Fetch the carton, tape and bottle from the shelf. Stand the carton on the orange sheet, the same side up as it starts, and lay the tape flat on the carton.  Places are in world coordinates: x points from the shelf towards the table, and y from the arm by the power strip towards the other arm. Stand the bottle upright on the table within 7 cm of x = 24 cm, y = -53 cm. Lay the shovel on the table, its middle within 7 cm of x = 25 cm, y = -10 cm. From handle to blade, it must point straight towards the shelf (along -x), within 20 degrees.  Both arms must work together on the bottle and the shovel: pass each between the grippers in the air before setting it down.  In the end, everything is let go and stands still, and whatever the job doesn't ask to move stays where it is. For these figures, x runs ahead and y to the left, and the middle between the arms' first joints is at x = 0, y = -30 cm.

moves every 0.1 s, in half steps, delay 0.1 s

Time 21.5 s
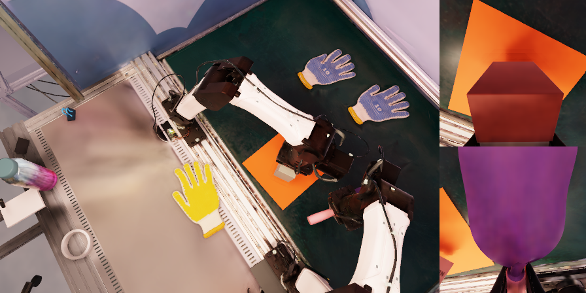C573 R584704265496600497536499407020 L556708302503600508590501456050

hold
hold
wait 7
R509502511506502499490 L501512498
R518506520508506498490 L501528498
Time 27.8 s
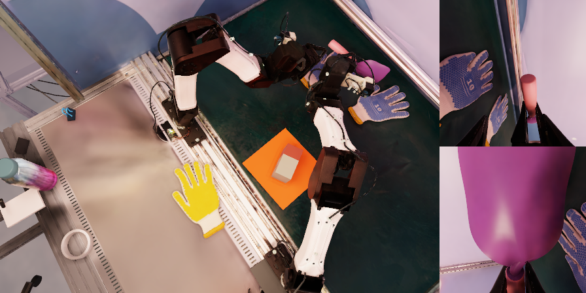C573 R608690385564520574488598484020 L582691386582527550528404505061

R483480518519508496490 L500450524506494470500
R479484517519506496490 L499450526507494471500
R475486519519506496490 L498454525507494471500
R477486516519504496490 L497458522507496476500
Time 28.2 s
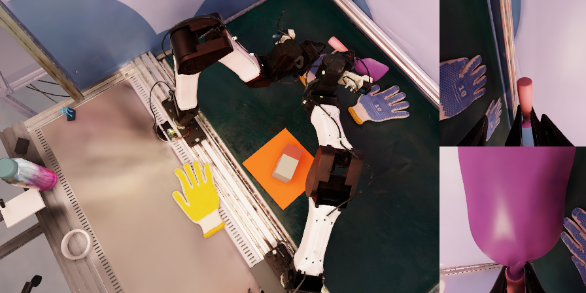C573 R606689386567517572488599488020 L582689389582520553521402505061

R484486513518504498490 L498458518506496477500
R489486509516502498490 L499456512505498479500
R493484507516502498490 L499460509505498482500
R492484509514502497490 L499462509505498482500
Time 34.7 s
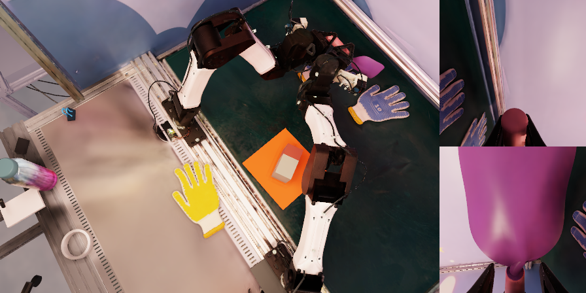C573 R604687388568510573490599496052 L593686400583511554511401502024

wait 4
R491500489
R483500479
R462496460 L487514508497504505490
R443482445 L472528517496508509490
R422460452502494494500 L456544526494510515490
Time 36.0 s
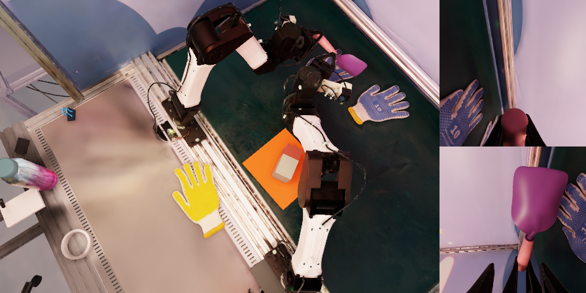C573 R588687379562512577494599489052 L585695408583519552519402506024

R432478476494486484500 L462538513494524520490
R417480473491480482500 L453546524492524523490
R429478481496482485500 L459542514493520522490
R426474481496480485500 L466540508491524520490
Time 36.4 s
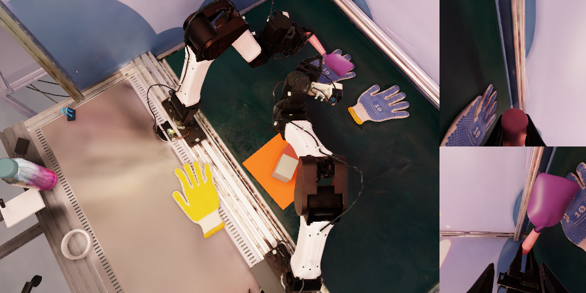C573 R575686376555512582503598483052 L578700415584528546527404508024

R425476478494480484500 L469538506491528520490
R414480473492478480500 L467538514488530521490
R428482478496480485500 L474528514492524516490
R426482477496480485500 L479526510488526514490
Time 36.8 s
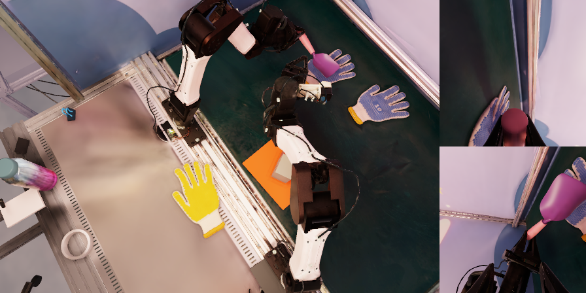C573 R563684374547512588513597479052 L573703420586534538534406509024

R426486474494478484500 L479534505484530516490
R418486468493476481500 L474540514482532519490
R430484475496480485500 L476538508483526518490
R429484473496480485500 L477542499482526517490
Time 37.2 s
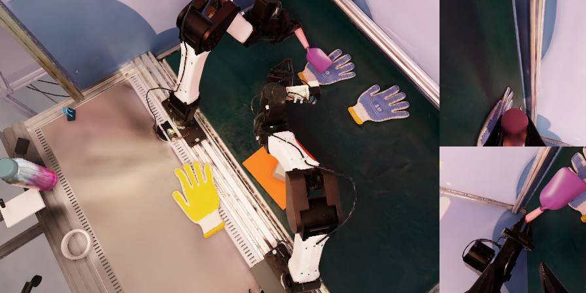C573 R551683370538513592524594477052 L570704426587539529538408508024

R428486471495478482500 L478542493480530515490
R418490464493476481500 L477542499478530514490
R433490471496480485500 L476536496482524512490
R431490470496478485500 L477534492481524511490
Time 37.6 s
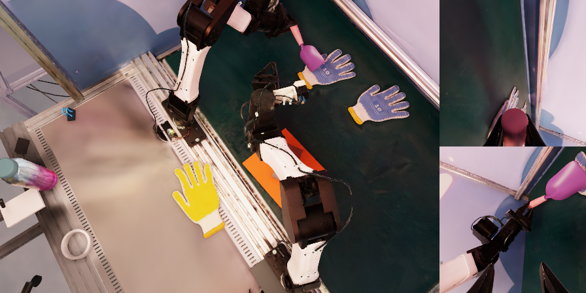C573 R540682367528514595534591477052 L568706430588543520542410509024

R431494466495478482500 L479536488479528513490
R419496460495476479500 L479536495478528511490
R433496467496480485500 L480532491479524510490
R433496467496478485540 L477534484479522510490
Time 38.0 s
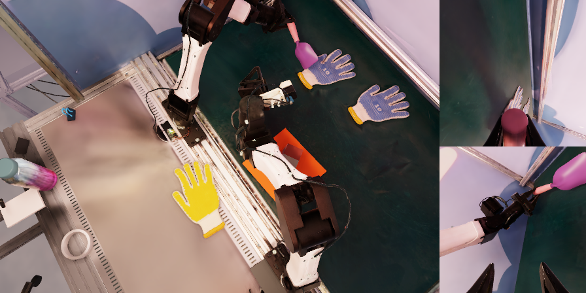C573 R528681362518514597544587479052 L567708434588546511546411508024

R436498462495478482540 L480534479477524509490
R425500457493476478527 L480534487477526509490
R438502463494480484507 L480530484478522507490
R436504462494478484500 L477528480478522507490
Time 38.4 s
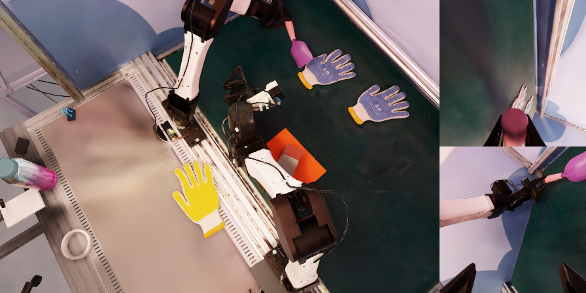C573 R517680358508514599553583484098 L566710437587549504549413507024

R437512457491478482500 L479528474476522508490
R427514451490476479500 L481528478474524506490
R440512460492480483500 L481524475477520506490
R440512457492478483500 L481524468477520506490
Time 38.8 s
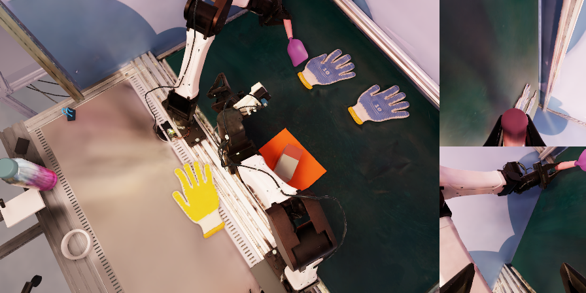C573 R507680353498516599562578488098 L565712439586551496551414505024

R441516455492478480500 L483524462474520506490
R431516448491474477500 L487522465474522506490
R443514456494480484500 L486520467475518505490
R444514455495478482500 L484518460476518508490
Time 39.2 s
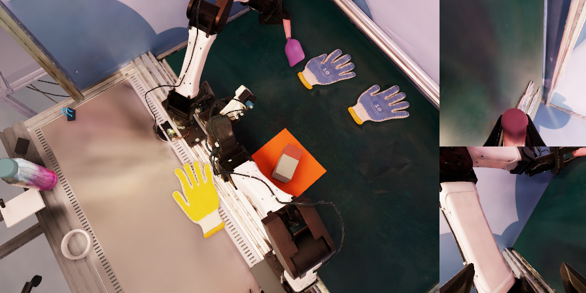C573 R496680347488519597569572495098 L566713439584553490553415503024

R445518453493478481500 L485518454474520509490
R433518442493474478500 L488516453475522512490
R447514454494480484500 L488514453474518509490
R448514452495478482500 L484516446475518512490
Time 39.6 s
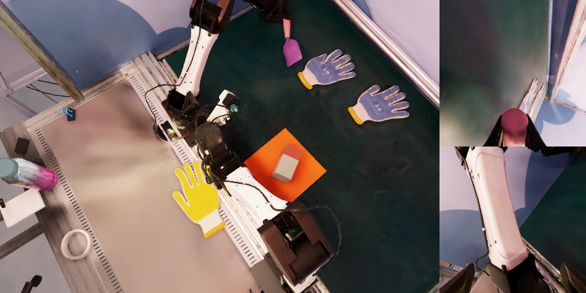C573 R486681341478522595575566502098 L566714440582556485557418500024

R447518450495478479500 L480518441474520514490
R437518440494474477500 L479516442475522515490
R425520432494470477500 L474516439479524517490
R426520431494468477500 L468518433478524521490
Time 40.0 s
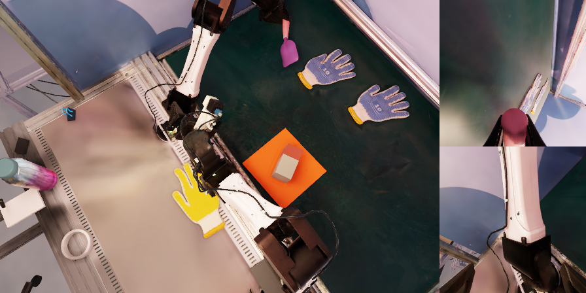C573 R478682335470525592580560510098 L565714438578558479559419497024

R433520435494470477500 L466518429479524524490
R433516435497470476500 L467518424481528528490
R431512434498470477500 L467520417481530531490
R429506433499470480500 L466520412482530534490
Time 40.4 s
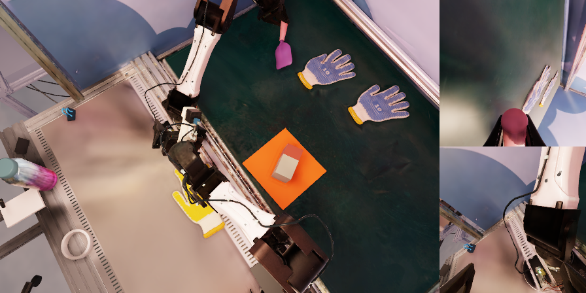C573 R467685325459532586584550522098 L563714435571565473565424489024

R431502434499470480500 L465520406482530534490
R431500434501470481500 L463518405483530536490
R433504435501470481500 L463516408484530535490
R434508434499468480500 L466512404485530536490
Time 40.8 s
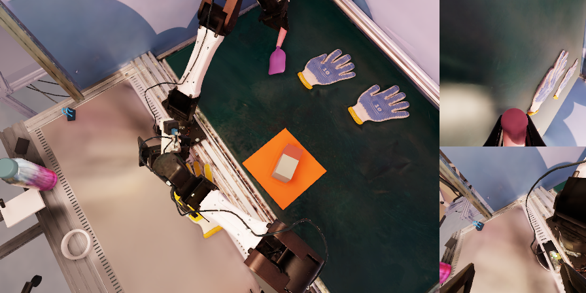C573 R454687314448537577584540537098 L562715427557575467571434476024

R435512432499468480500 L466510400488530535490
R435518432499468480500 L464506396490528537490
R437526429498468477500 L465498394493528536490
R436532427498468477500 L459490393494526537490
